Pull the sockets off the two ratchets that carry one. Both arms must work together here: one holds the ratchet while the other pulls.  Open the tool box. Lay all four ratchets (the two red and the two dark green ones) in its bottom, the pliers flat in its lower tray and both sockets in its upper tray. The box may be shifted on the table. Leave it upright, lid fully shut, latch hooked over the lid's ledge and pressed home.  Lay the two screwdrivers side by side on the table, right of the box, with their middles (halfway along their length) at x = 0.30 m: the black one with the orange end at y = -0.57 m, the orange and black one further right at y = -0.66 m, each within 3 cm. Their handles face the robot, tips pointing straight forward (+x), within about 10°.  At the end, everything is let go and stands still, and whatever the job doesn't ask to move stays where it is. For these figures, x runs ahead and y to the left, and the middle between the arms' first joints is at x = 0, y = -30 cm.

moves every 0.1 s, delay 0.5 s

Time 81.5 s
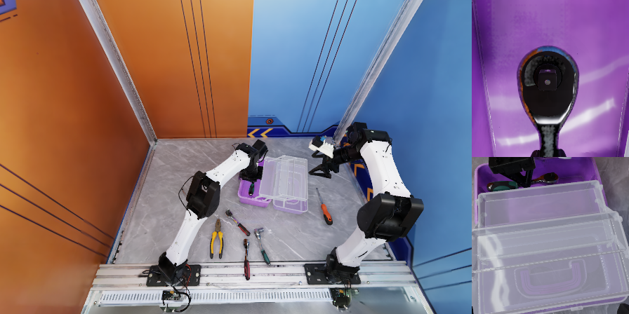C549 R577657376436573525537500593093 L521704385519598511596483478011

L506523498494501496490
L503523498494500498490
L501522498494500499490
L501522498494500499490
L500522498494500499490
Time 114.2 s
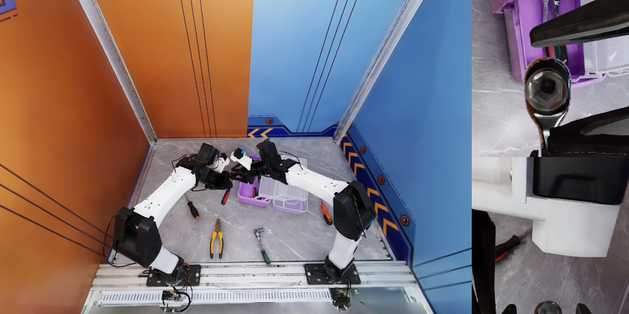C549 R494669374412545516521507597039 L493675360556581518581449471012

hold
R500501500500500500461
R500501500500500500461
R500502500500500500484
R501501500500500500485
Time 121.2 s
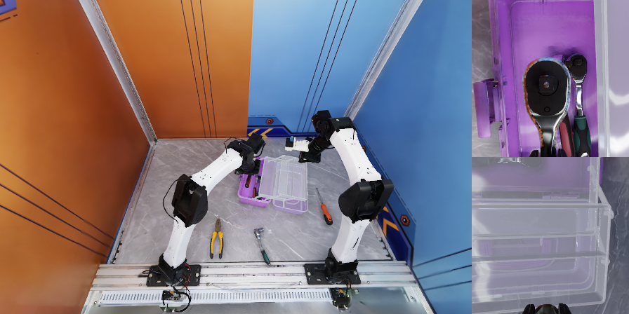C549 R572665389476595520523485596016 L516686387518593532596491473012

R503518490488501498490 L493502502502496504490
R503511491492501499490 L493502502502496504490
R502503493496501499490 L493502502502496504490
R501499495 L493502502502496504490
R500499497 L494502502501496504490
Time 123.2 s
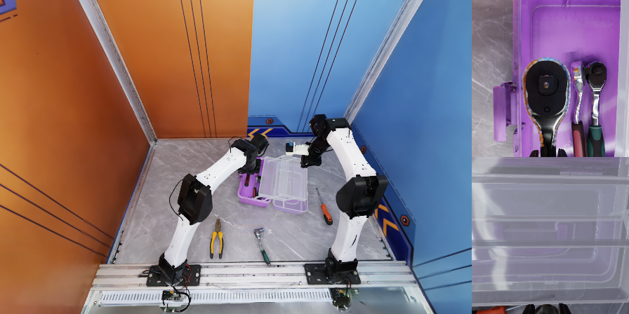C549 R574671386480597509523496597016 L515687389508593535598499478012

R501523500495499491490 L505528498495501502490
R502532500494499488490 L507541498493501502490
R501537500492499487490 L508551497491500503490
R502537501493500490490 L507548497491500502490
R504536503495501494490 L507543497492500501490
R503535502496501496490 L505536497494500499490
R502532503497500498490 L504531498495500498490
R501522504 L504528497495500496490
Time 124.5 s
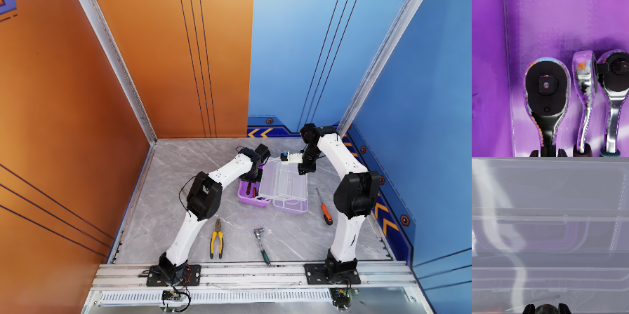C549 R575685385493600504522498598016 L517707388505597523597501477012

R501509499497500499490 L517506495495500481490
R500509499497500499490 L517504495495500482490
R500508499 L513502495497500487490
R500506499 L508501496498500492490
R499503499 L505501496499500495490
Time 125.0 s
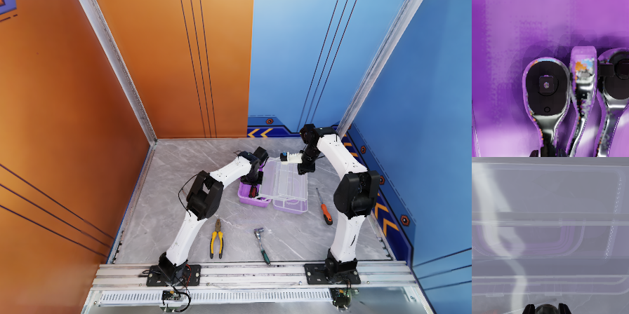C549 R575685386493600505522496598016 L522713386519597517596485477012

R499501499 L503501496499500496490
R499500499 L503501496499501497490
L502501496499501497490
L501501496
L501501496
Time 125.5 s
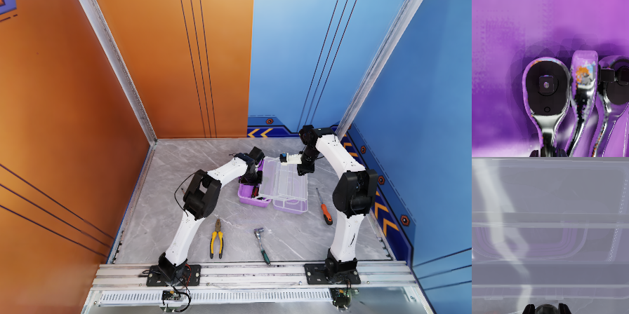C549 R575687386494600503522498598016 L524713387530594515594473479012

L500501496
L499501496
L499501496
L499501496
L499501496
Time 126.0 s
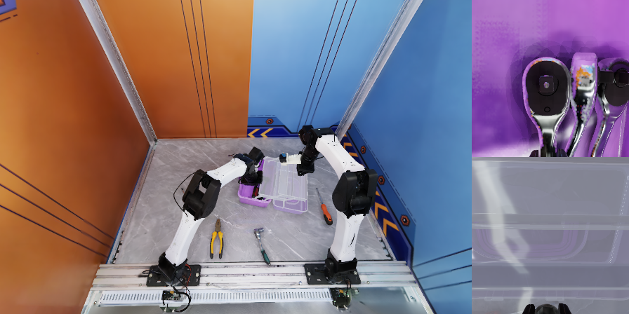C549 R575687386494600503522498598016 L525714387533593516593470479012

L499501497
L499501497
L499501497
L499501497
R500500499500500500515 L499501497499500501514
R500500499500500500515 L499501498499500501511
R500499500500500500513 L499500499500500501509
hold
R500498501
R500498501
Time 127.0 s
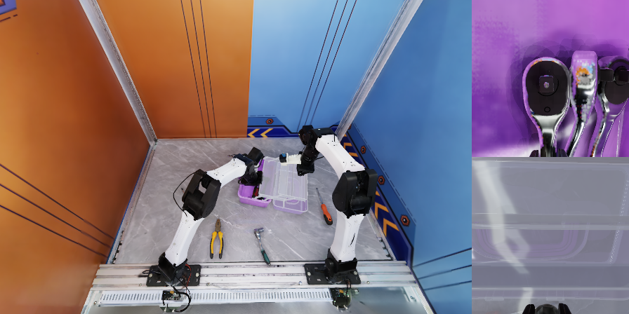C549 R575687386494600503522499598017 L525714386534593515593469479013

R500485501 L494489501502499504500
R501472501 L489477503504499507500
R501465500502500502500 L485461504505499510500
R502468496501500503500 L484445509507499511500
R504472487502503513500 L485433513510499510500
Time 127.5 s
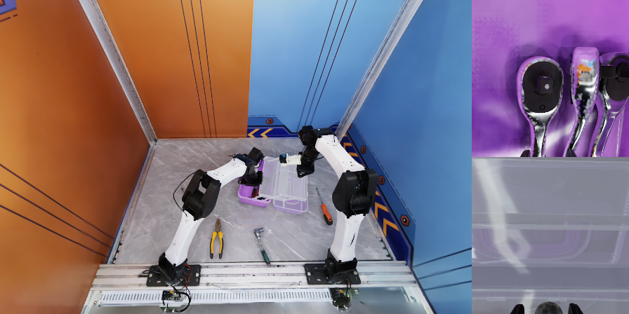C549 R575688386494600502522499598029 L525714386534593514593469479023

R504468484505505523500 L483433511510498511500
R506457480511507534500 L483448496508496511500
R504445480517508541500 L485460485505495510500
R498444484519506541500 L489475468504491507500
R493449489519504539500 L493480460504488504500
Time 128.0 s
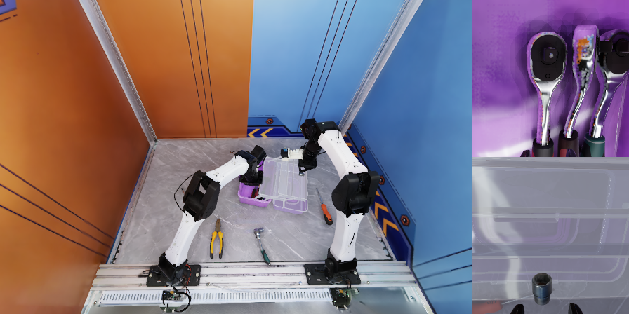C549 R574678386491600504522498597029 L523704384523596515596480478023

R489461495516501532500 L497484446505484501500
R489470497514499526500 L503484442507481499500
R490476500512498518500 L506487439507478497500
R492480501510497511500 L509488440508477496500
R493483502509497507500 L509490441508475496500
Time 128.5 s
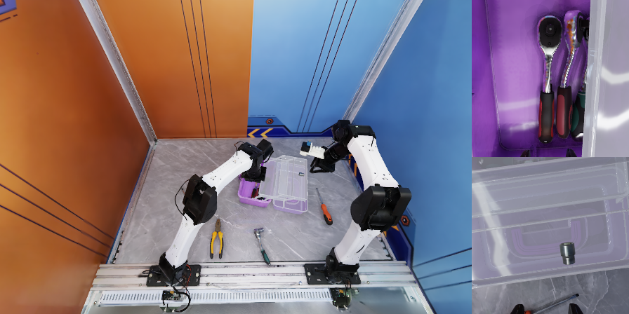C549 R581664376455587518539501592029 L520692372509598516598494479023

R495486502508498505500 L509491440507474497500
R496487502507498504500 L507492439506474497500
R497488502507499503500 L504494437505473498500
R498489501506499503500 L500494445505474499500
R499492501504499502500 L500494453504476499500
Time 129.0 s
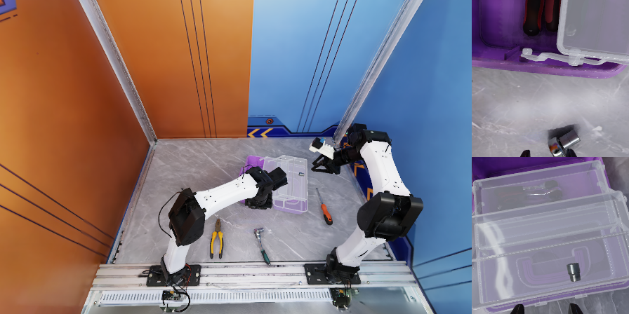C549 R579660375440576524540503592029 L522690339502598518600499491023

R499497500 L498494470504479499500
L500494482504482499500
L502494498504486498500
R500502501 L504494506504489498500
R500502501 L504497511504492499500
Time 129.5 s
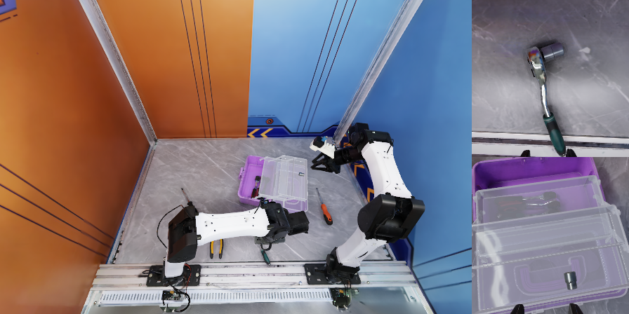C549 R579656375437572527539499592029 L526690308498598521600500509023

R500502500 L504497511504494499500
L505498511504495499500
L505498511504496499500
R500502500 L505499509503497499500
L503500506
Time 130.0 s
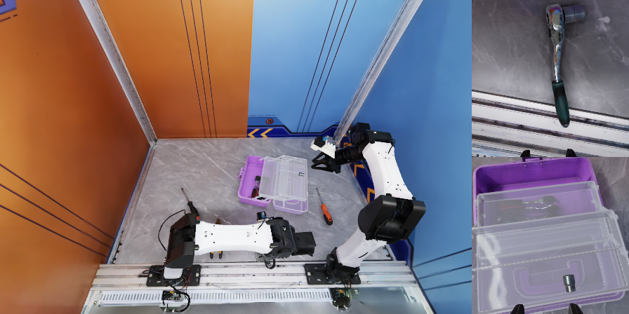C549 R578656376436572528538498592029 L525688302495598522598500521023

L501501504
L500500503
hold
hold
hold
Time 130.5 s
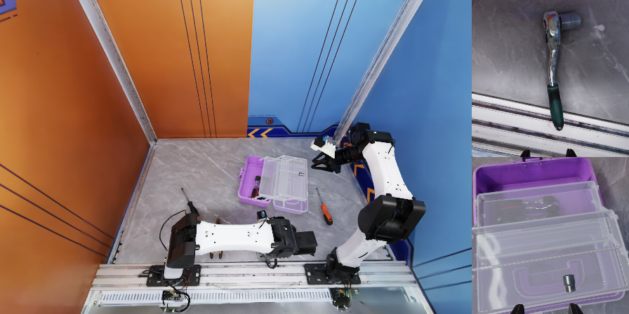C549 R578656376436572528538498592029 L526688303496597524597498524023

R501502501
hold
hold
hold
hold
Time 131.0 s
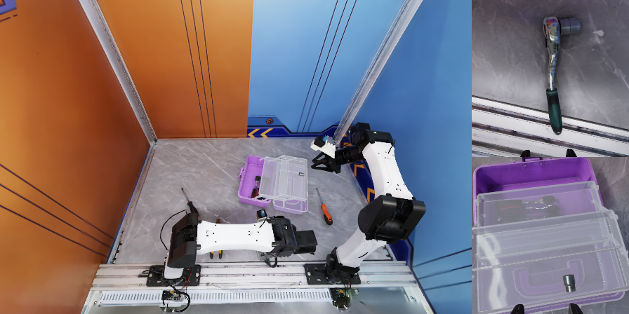C549 R578656376436572527538499592029 L526688304495597525597498525023

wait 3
L499516507500499500504
L498531514
L496547521500498500500
L497552523500499500500
L503546517
L507542511500501497500
L508537504500502497500
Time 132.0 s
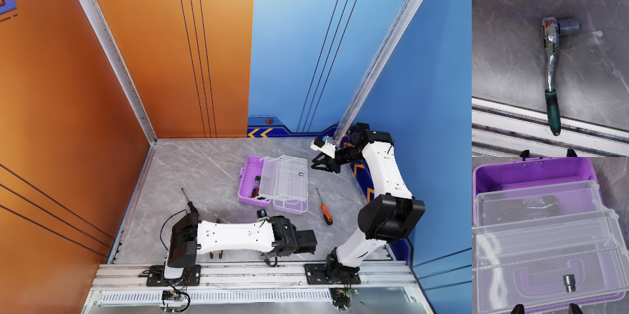C549 R578657376436572527538499592029 L526691306494597525596499527026

L507534501500502498500
L505530500
L504527500
L502520499
L500513499
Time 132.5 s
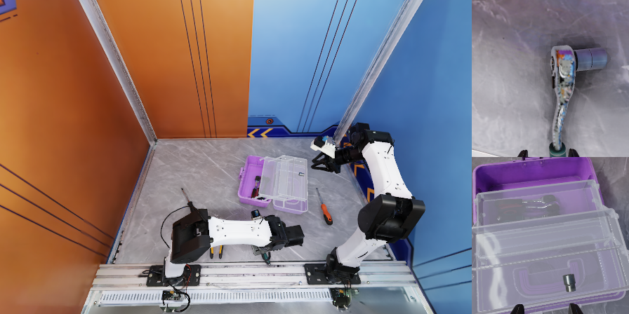C549 R578657376436572527538499592029 L523708312493597524595500530026

L499508499
L497507498
L496507498
L496507498
L496506498
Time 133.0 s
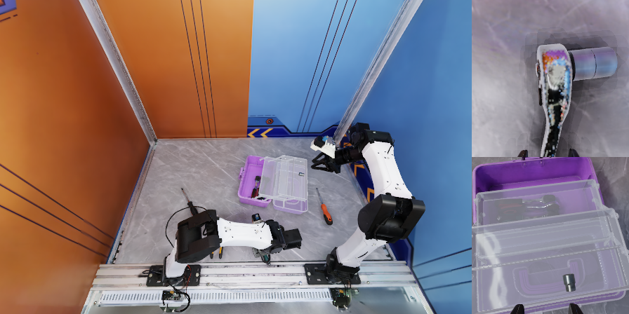C549 R579657376436572527538499592029 L525715313495597525596497529026

L498505498
L499503499
L500502499
hold
hold
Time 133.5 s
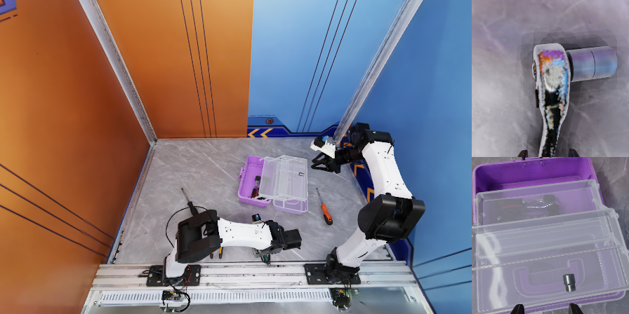C549 R579657376436572527538499592029 L525716313495597525596498529026

hold
R500499500500500500509 L500500499500500500474
R500499500500500500509 L500500499500500500474
R500499500501500500505 L500500499500500500490
L499500499500500500491
L499500500500500500491
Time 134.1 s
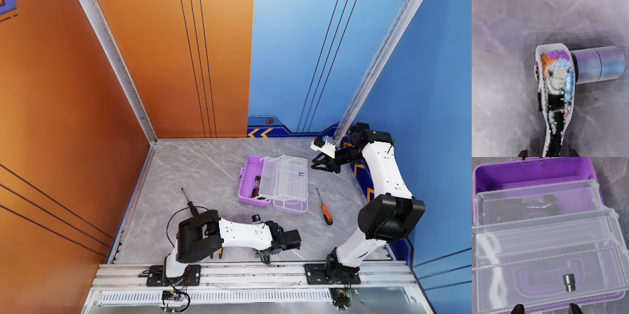C549 R579657376436572527538499592029 L525717313494597525596499528026

L499500500500500500491
hold
hold
L499487499
L499475499
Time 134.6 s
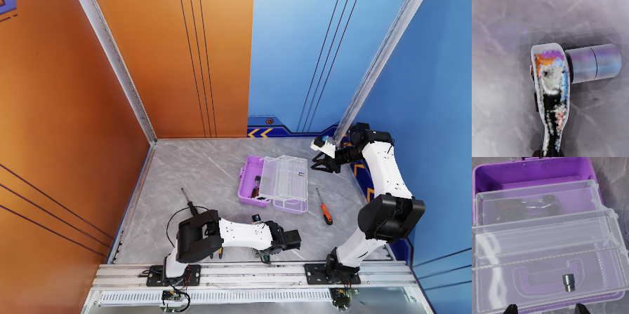C549 R579657376436572528538498592038 L525717313494597525596499528009

L498459500500502497491
L500444501500505494491
L503426505501510487491
L502414508501515483491
R483500497500499502500 L489422523501517481492
R466501496501498504500 L477435537501519482492
R446501495501497507500 L466454547502520483492
R435498497502497509500 L464468550503522485492
R432496501503499512500 L469473549503524484492
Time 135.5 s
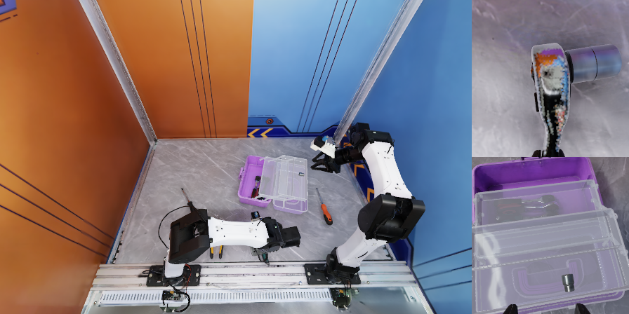C549 R579657376436572527538499592038 L523703312500597524598495521009

R431495503503500513500 L475470550505526481492
R431494505504500514500 L478467551506527479492
R429491507504500514500 L478465550507527478492
R429490508505500515500 L481465547508528479492
R428489508505500515500 L483463546509527479492
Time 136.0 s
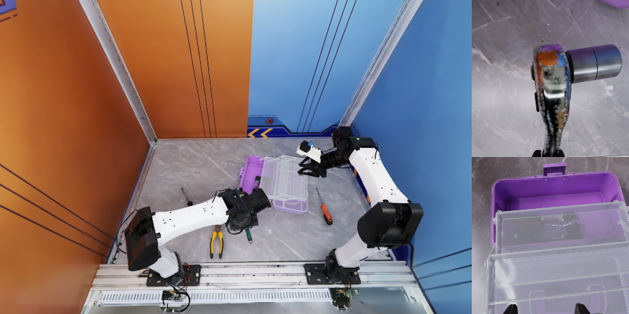C549 R559660371431569522531501595038 L505688330518596519598480508009

R433489508505501514500 L491463539509525481492
R438488510505501513500 L496466533509522483492
R452491514504503510500 L502471521508519486492
R464495516503503508500 L505473514508515488492
R479498515502504505500 L508475509508511490492
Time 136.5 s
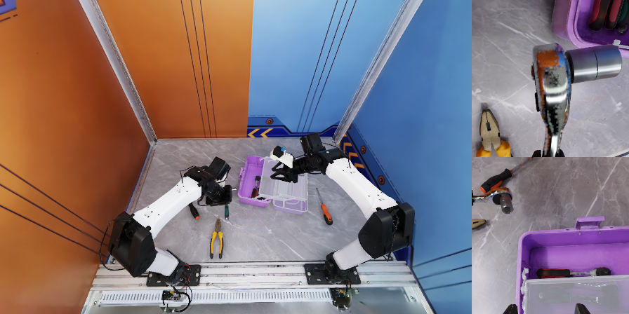C549 R531663368422560517525505597038 L488684350538592511592463492009

R489497514503504504500 L508477507507507492492
R494498512503503502500 L509477508507505493492
R495499510503502502500 L509478509507504493492
R496499509502502501500 L509478510507503493492
R496499509502502501500 L509479510507502493492
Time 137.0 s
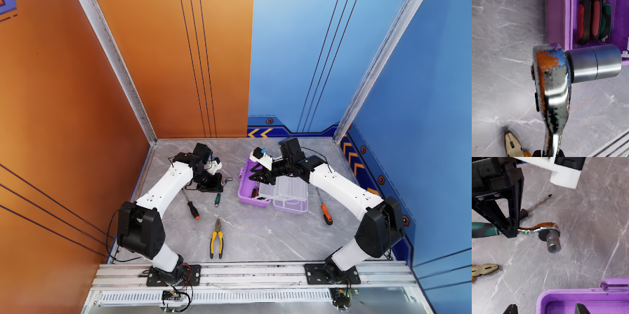C549 R513661367416551516522506597038 L483681357549587505586453478009

R496500507 L508481509507502494492
R497499505 L505488506505501496492
R498498503 L503493505504500497492
R499497502 L501495504503500499492
R500498501 L500496503
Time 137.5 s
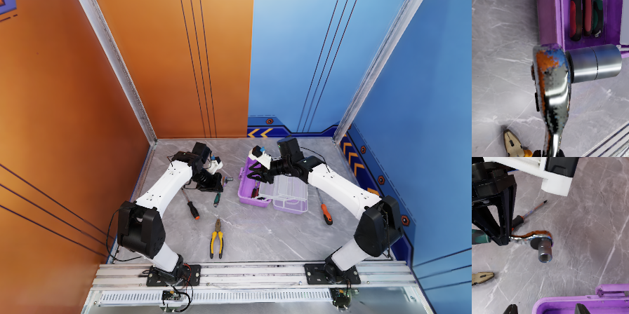C549 R512661369415550519525505597038 L484678358551586505583451474009

L500496502
R500498500 L500497501
R500498500 L500498500
hold
hold
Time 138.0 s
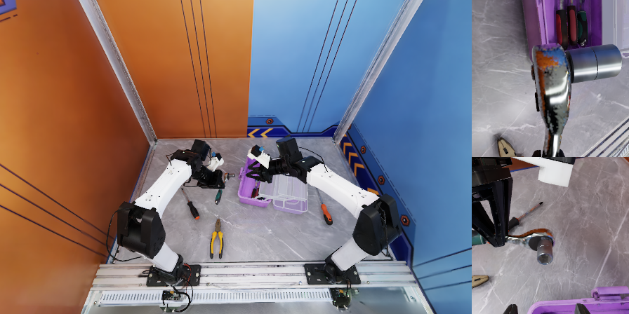C549 R512661370415549520526505597038 L485676359554584507581449472009

hold
R500498500
hold
hold
hold
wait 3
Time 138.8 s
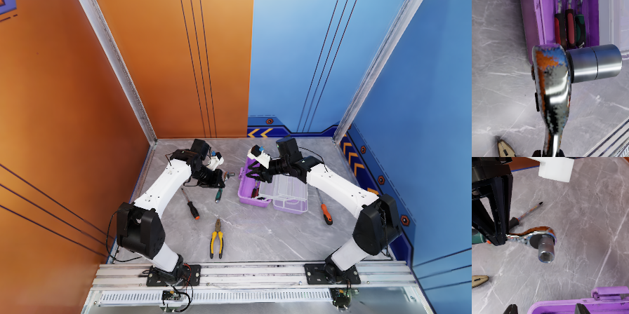C549 R512661370415549520526504597038 L486675359555583508581449471009

hold
R490506502
R480511505
R471516507
R469517510
R475512511
R479506512503502502500
R482503511503502503500
R482503510503502503500
